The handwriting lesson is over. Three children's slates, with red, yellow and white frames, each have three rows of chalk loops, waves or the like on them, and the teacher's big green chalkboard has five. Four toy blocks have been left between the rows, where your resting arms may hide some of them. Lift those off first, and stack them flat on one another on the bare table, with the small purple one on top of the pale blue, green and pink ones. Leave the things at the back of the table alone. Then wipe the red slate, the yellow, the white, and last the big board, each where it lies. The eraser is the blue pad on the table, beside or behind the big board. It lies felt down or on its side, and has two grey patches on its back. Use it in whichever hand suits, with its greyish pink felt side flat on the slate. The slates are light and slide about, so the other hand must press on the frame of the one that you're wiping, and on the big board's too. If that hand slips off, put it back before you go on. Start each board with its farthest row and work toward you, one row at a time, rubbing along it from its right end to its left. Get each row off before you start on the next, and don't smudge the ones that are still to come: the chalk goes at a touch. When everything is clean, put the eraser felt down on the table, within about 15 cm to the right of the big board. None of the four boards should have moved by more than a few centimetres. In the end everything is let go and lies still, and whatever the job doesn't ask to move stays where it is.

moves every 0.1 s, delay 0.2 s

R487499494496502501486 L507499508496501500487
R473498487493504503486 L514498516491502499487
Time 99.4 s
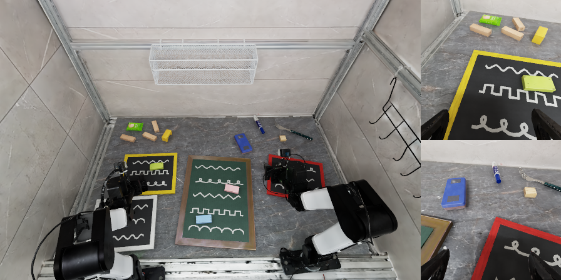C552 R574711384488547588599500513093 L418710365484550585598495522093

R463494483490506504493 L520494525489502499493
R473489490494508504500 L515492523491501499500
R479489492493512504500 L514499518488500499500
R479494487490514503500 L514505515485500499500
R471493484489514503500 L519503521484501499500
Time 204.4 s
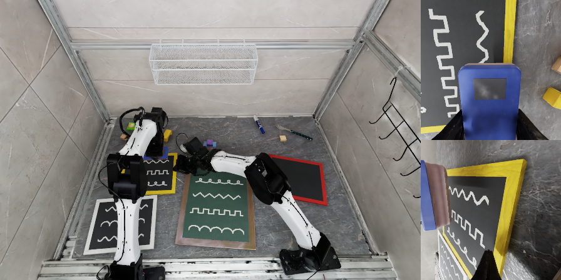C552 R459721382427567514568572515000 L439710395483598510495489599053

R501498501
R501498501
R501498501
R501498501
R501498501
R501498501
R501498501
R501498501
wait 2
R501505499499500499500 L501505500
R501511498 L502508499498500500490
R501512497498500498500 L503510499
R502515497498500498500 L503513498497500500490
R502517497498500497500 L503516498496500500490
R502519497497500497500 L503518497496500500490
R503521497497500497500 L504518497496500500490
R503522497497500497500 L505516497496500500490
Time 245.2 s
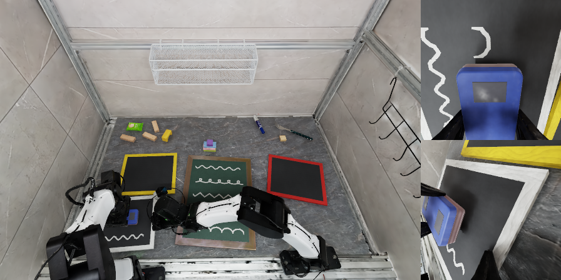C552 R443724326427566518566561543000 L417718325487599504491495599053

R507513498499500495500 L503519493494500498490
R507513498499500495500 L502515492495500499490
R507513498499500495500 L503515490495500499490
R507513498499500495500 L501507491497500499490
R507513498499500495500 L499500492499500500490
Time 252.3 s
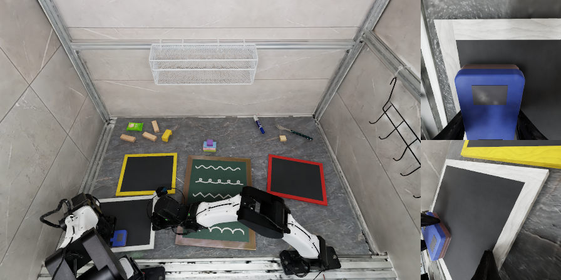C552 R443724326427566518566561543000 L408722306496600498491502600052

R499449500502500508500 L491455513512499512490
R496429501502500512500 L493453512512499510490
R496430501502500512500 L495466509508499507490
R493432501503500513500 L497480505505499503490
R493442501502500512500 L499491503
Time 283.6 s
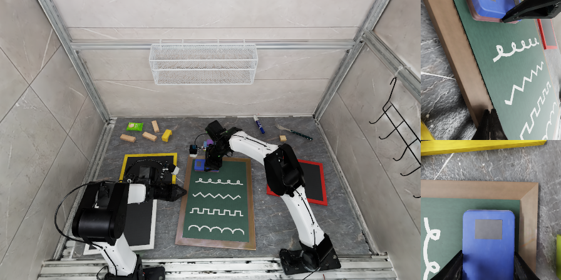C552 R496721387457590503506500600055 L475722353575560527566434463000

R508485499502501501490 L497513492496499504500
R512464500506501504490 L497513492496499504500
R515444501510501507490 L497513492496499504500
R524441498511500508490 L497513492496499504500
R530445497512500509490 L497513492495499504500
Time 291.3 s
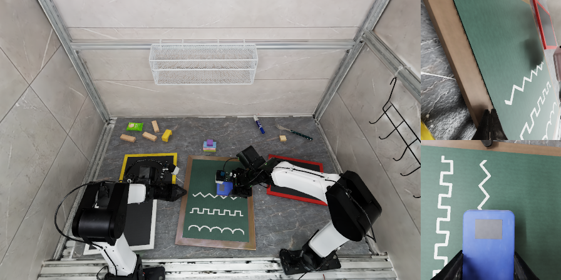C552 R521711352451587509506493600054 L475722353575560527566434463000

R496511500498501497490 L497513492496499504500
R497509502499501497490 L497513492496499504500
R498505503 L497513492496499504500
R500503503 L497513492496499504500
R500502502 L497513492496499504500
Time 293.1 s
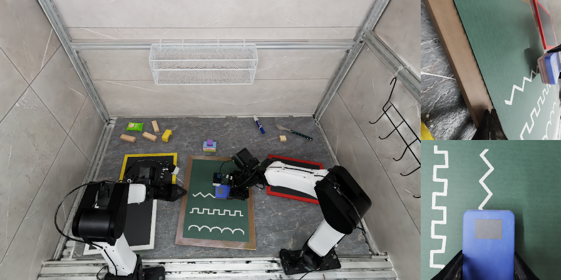C552 R520716352455589507507496600054 L475722353575560527566434463000

R504521494494500496490 L497513492496499504500
R503516496496500497490 L497513492496499504500
R505519494495500496490 L497513492496499504500
R504510496497500497490 L497513492495499504500
R503502496499500498490 L497513492496499504500
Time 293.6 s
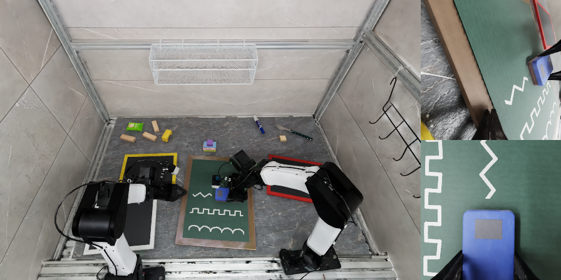C552 R519721351457590503506500600054 L475722353575560527566434463000

R489502496 L497513492496499504500
R475503497 L497513492496499504500
R464503498 L497513492495499504500
R462503499 L497513492495499504500
R465503500498502498490 L497513492496499504500
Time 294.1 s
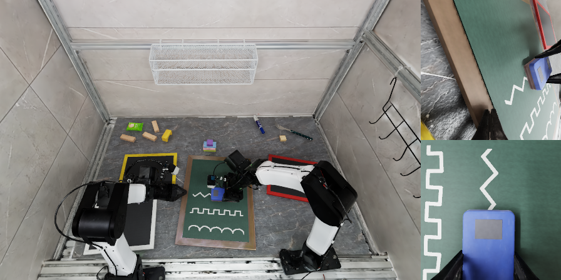C552 R511721351457590503504499600054 L475722353575560527565434463000

R463503500498502498490 L497513492496499504500
R471500501499503497490 L497513492496499504500
R477498501499503497490 L497513492495499504500
R494511498497503494490 L497513492496499504500
R507526495494502491490 L497513492495499504500
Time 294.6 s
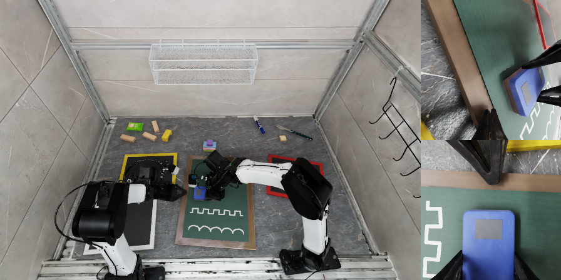C552 R495720352457590503505499600055 L475722353575560527566434463000

R513528494494502491490 L497513492495499504500
R514523494495501492490 L497513492496499504500
R513505496499501497490 L497513492496499504500
R511487499502501502490 L497513492495499504500
R515468500505501506490 L497513492496499504500
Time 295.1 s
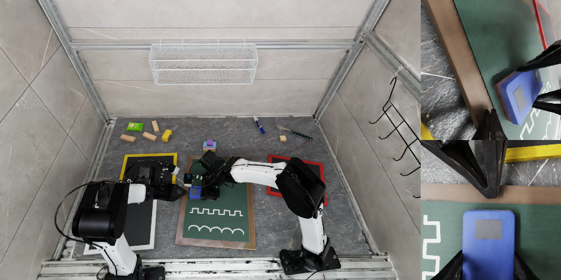C552 R493721353457590503506500600055 L475722353575560527566434463000

R519449501508501510490 L497513492496499504500
R526449497509500511490 L497513492496499504500
R534459492508500510490 L497513492496499504500
R535479486505499506490 L497513492496499504500
R535494479503498503490 L497513492495499504500
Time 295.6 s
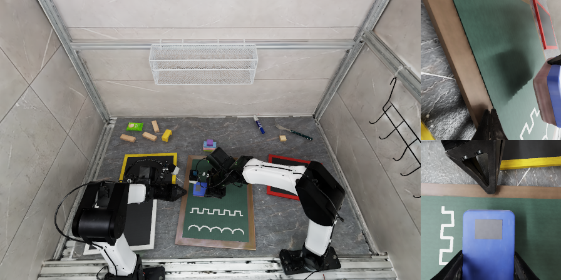C552 R500707351450586511508492599055 L475722353575560527566434463000

R534498476503498503490 L497513492495499504500
R533497476503498504490 L497513492496499504500
R532494476503499505490 L497513492496499504500
R529494479503499505490 L497513492496499504500
R527496480502499504490 L497513492496499504500
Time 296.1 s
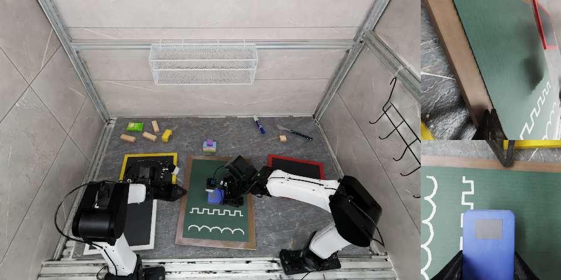C552 R514707341449585512508491599055 L475722353575560527566434463000

R517505484500499501490 L497513492495499504500
R507512488498498499490 L497513492496499504500
R502516490496498498490 L497513492495499504500
R499518492496499497490 L497513492495499504500
R498517493496499497490 L497513492496499504500
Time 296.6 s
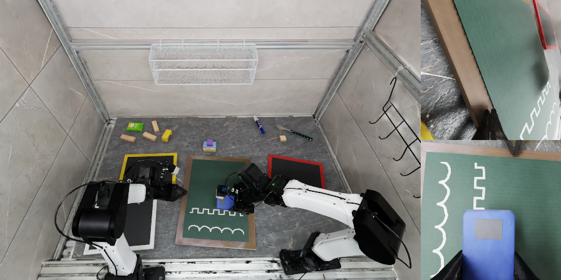C552 R520708336449585512508490599055 L475722353575560527566434463000

R498515494496499498490 L497513492496499504500
R498512497497500498490 L497513492495499504500
R496510498 L497513492496499504500
R495509498498500499490 L497513492496499504500
R495506499498500499490 L497513492496499504500
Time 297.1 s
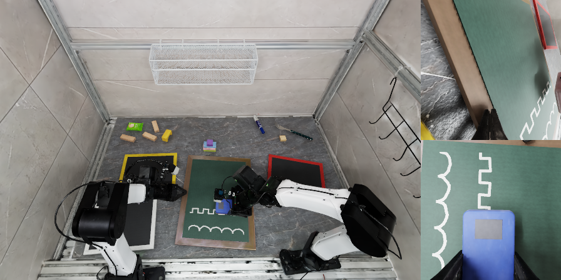C552 R519714334453588508507495600055 L475722353575560527566434463000

R496503500 L497513492495499504500
R497499502 L497513492495499504500
R497497502 L497513492496499504500
R498498502 L497513492495499504500
R498498501 L497513492496499504500
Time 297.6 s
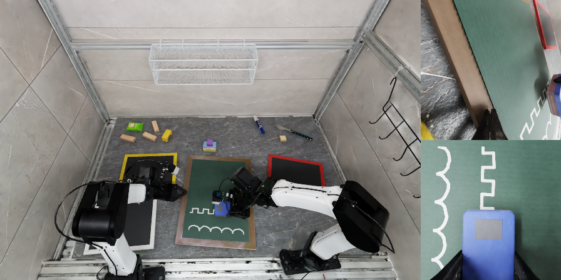C552 R518716334454589506506497600055 L475722353575560527566434463000

R499498501 L497513492495499504500
L497513492495499504500
L497513492495499504500
L497513492496499504500
L497513492496499504500
L497513492496499504500
L497513492495499504500
L497513492495499504500
R501509498498500498490 L497513492496499504500
R503519497496500495490 L497513492496499504500
R505523496495500493490 L497513492495499504500
R506522496495500493490 L497513492495499504500
R505517496496500495490 L497513492496499504500
R506516496496500495490 L497513492496499504500
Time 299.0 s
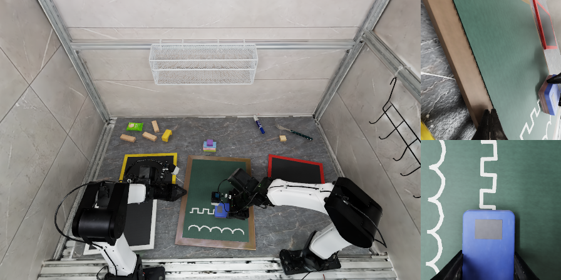C552 R519721333458591503506500600055 L475722353575560527566434463000

R504509496498500497490 L497513492496499504500
R503502496499500498490 L497513492495499504500
R490502497 L497513492495499504500
R476503497 L497513492496499504500
R464503498 L497513492496499504500
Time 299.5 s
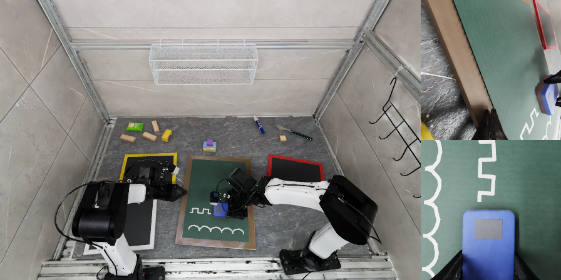C552 R517721334457590503506500600055 L475722353575560527566434463000

R463504499 L497513492495499504500
R464504501500503498490 L497513492496499504500
R465504502500503497490 L497513492495499504500
R472502502500503497490 L497513492496499504500
R477500501501502496490 L497513492496499504500
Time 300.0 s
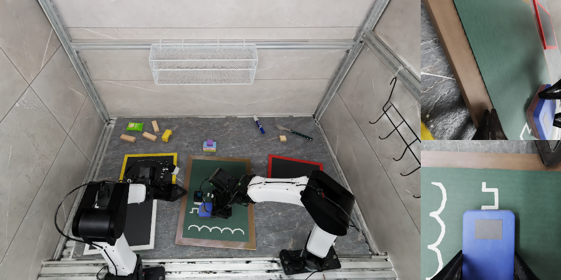C552 R499720334456590502505500600055 L475722353575560527566434463000

R496514498499502492490 L497513492496499504500
R509529495497502489490 L497513492495499504500
R516531495496502489490 L497513492495499504500
R515523495497502491490 L497513492496499504500
R500500500500500500490 L497513492496499504500
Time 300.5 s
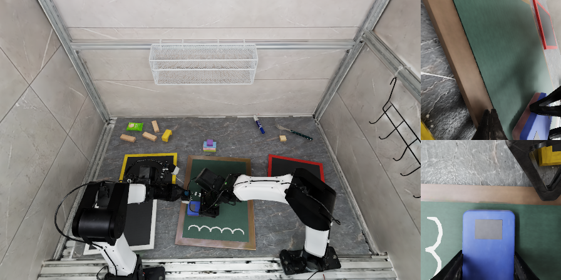C552 R492721335457590502506500600055 L475722353575560527566434463000

R500500500 L497513492495499504500
L497513492495499504500
L497513492496499504500
R512501498500501499490 L497513492496499504500
R524502496500501498490 L497513492496499504500
R516501495500501497490 L497513492495499504500
R506499496500501496490 L497513492495499504500
R503507497499501494490 L497513492496499504500
R506516498498501492490 L497513492496499504500
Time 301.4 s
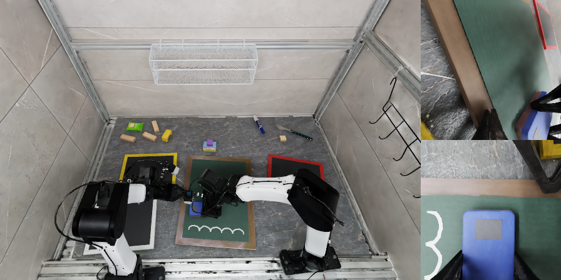C552 R494721335457590502506500600055 L475722353575560527566434463000

R509519496498500492490 L497513492495499504500
R512518495498500492490 L497513492496499504500
R510501496500500498490 L497513492496499504500
R509487498502500502490 L497513492496499504500
R513469499505500507490 L497513492496499504500
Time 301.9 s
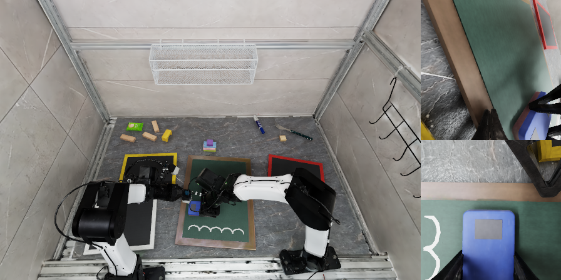C552 R492721336458591503507500600054 L475722353575560527566434463000

R516450500508500512490 L497513492495499504500
R525454493508500512490 L497513492495499504500
R533468488506500510490 L497513492495499504500
R535489484503499504490 L497513492496499504500
R537502479 L497513492496499504500
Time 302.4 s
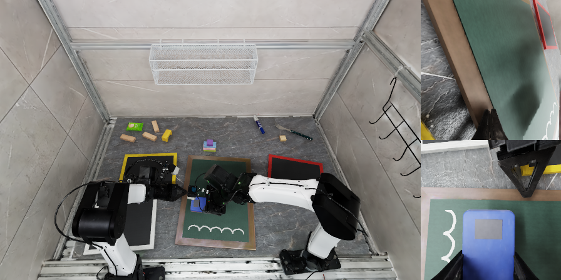C552 R498706334446584510508494599054 L475722353575560527566434463000

R535504476501499501490 L497513492496499504500
R535503474 L497513492495499504500
R534502473 L497513492496499504500
R530501474 L497513492496499504500
R530505476500500501490 L497513492495499504500
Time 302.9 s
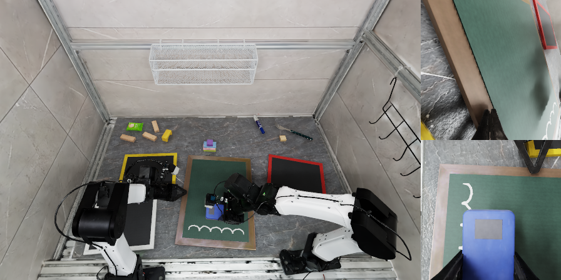C552 R511706326446583510508493599054 L475722353575560527566434463000

R522506485 L497513492495499504500
R515515489498501496490 L497513492496499504500
R509521490497501493490 L497513492496499504500
R508525489497501492490 L497513492495499504500
R507526492497501492490 L497513492495499504500
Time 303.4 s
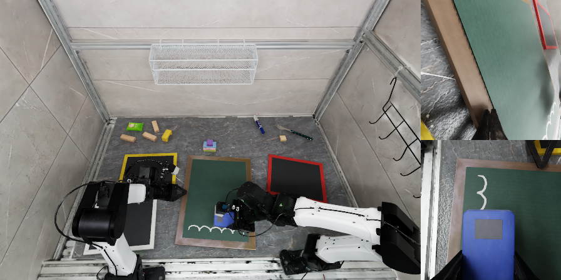C552 R517705319443581509506493600054 L475722353575560527566434463000

R505522496498502493490 L497513492495499504500
R503519499499502494490 L497513492496499504500
R501517499499501495490 L497513492496499504500
R499514500500501496490 L497513492496499504500
R498512500500501496490 L497513492495499504500
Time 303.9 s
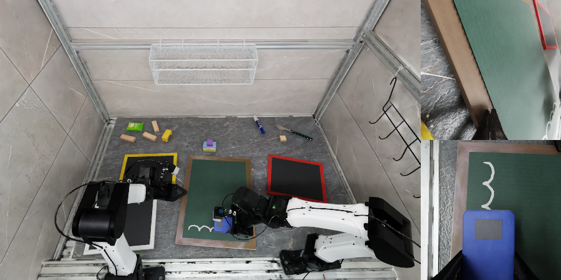C552 R517712317449586506506497600054 L475722353575560527566434463000

R497509500500501497490 L497513492495499504500
R497504502 L497513492496499504500
R497500503 L497513492496499504500
R498499503 L497513492495499504500
R499500502 L497513492496499504500
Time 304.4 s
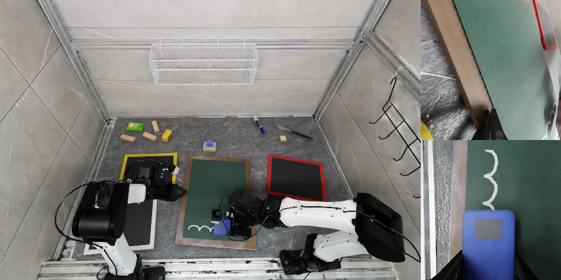C552 R517715316453588504507499600054 L475722353575560527566434463000

R499500502 L497513492496499504500
L497513492495499504500
L497513492495499504500
L497513492496499504500
L497513492496499504500
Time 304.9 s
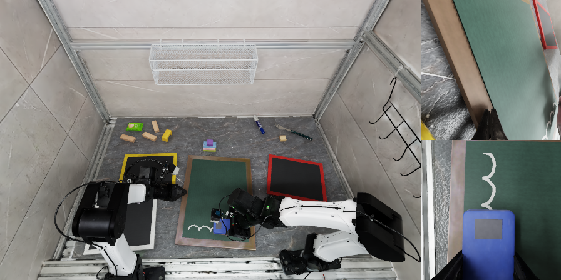C552 R517715317453588505507498600054 L475722353575560527566434463000

L497513492495499504500
L497513492495499504500
L497513492496499504500
L497513492496499504500
R502509499499499497490 L497513492495499504500
R504519498498499494490 L497513492496499504500
R506522497497499493490 L497513492496499504500
R506520497497499493490 L497513492496499504500
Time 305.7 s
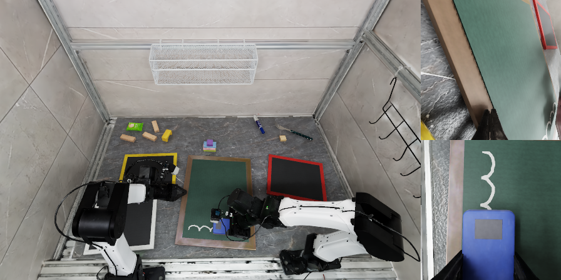C552 R517718317455589504507499600054 L475722353575560527566434463000

R506515497498499495490 L497513492495499504500
R507514497498499495490 L497513492496499504500
R506507497499499497490 L497513492496499504500
R503501497500499499490 L497513492495499504500
R489501498 L497513492496499504500
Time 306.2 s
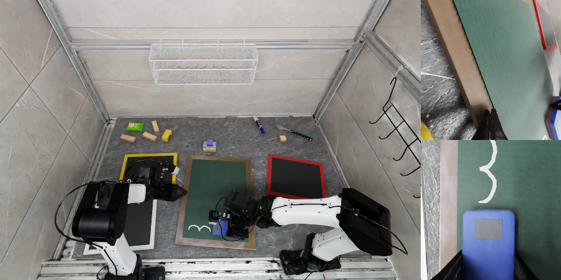C552 R517721317458591503507500600054 L475722353575560527566434463000

R476501499 L497513492496499504500
R464501500 L497513492496499504500
R462502502 L497513492495499504500
R463502502 L497513492496499504500
R463502502 L497513492496499504500
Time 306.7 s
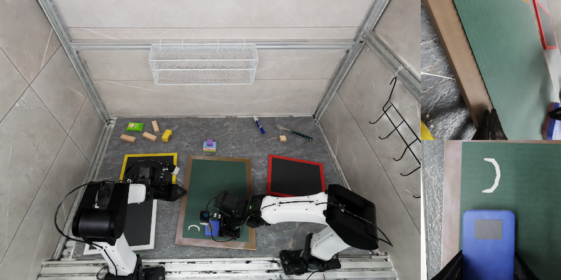C552 R507721316458591502505500600054 L475722353575560527566434463000

R470499502 L497513492495499504500
R476497501 L497513492495499504500
R494511499499501494490 L497513492495499504500
R509526497498501489490 L497513492495499504500
R516527497497501489490 L497513492495499504500
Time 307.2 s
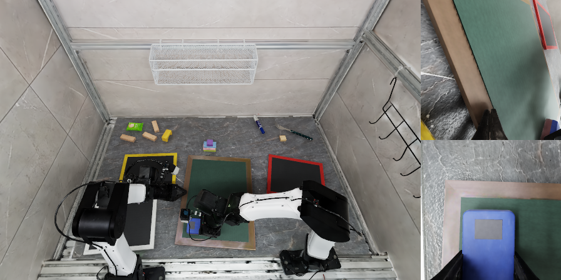C552 R490719318456590503505499600054 L475722353575560527566434463000

R517520497498501491490 L497513492495499504500
R516504497499501496490 L497513492495499504500
R513489499501501502490 L497513492495499504500
R513487499 L497513492495499504500
R515474499502501507490 L497491496502499503500
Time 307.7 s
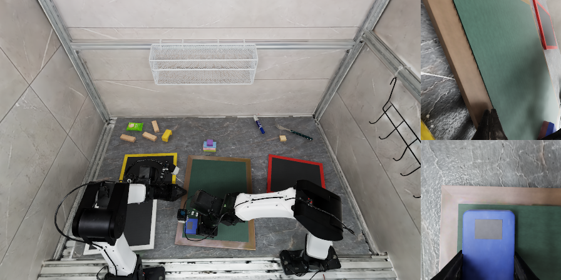C552 R490721318457590503506499600055 L475722353575560527566434463000

R514463500503500511490 L498470501508499503500
R518457501504500512490 L498449505514499502500
R515454501504500514490 L500431510520500500500
R512470502503500509490 L502445508516501498500
R510488501501500504490 L503466505510501498500
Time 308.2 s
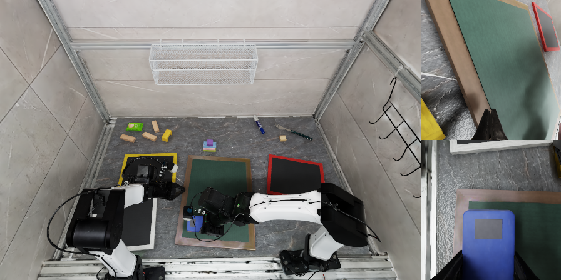C552 R493706318445583507507496600055 L474713354572560534569440459000

R508502500 L503483502505501498500
R509506499 L503487501504501498500
R509506499 L503486501504501498500
R508505499 L503486501504501498500
R506502500 L503486501504501498500
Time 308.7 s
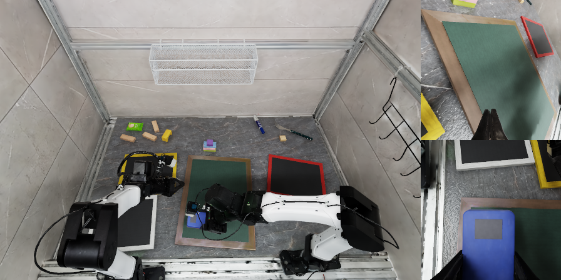C552 R494703318442581509508495600055 L474708355572558537569443456000

R502498500 L503488501504501498500
R501496499 L503492501502501498500
R500497499 L503496500
L503497500
L502497500
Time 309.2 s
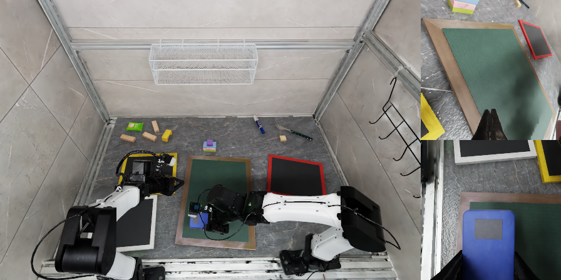C552 R496703318443581508507495600055 L474705356572557539569444454000

L502498501
L501498501
L500499502
L500499502
L500499502
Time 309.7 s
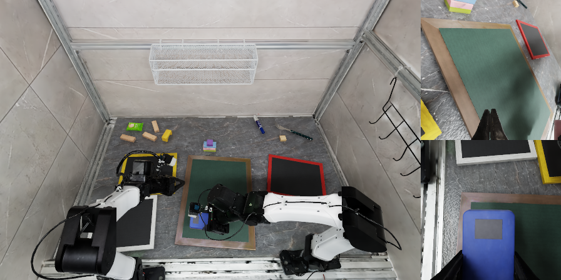C552 R496703318443581508507495600055 L475705355574556538568443454000

L500499502
L500499502
hold
hold
hold
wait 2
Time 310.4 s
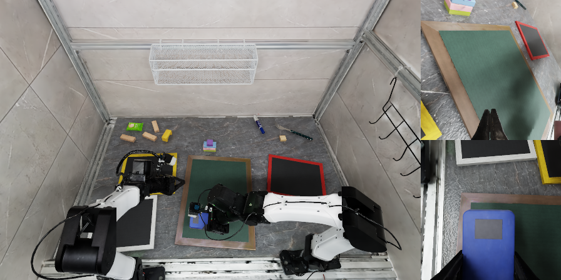C552 R496703318442581508507495600055 L475704356574555539567443453000

R514502504 L492499497497498504540
R529504507500500498490 L484497493494496508540
R541505510499500496490 L476495490492494511540
R530500506500499497490 L478498489493494511540
R531502503499497497490 L474503487491493512540
R537506502498497495490 L472507484488492514526
R546510502497497494490 L468505483487491516510
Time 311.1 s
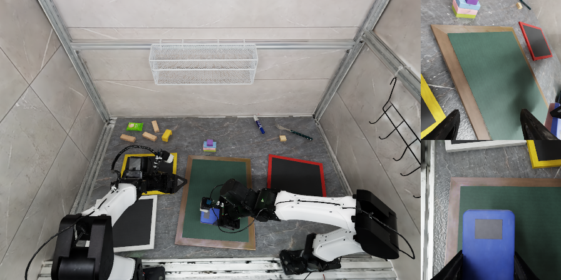C552 R506704322443582510510494599055 L472700355569560539572446457075

R535507501498497494490 L474504485490493513500
R535507499498496494490 L473504484490493513500
R537508499497496494490 L471505482488492514500
R546510501496496493490 L467503482488491516500
R537509498496497494490 L473502484490492514500
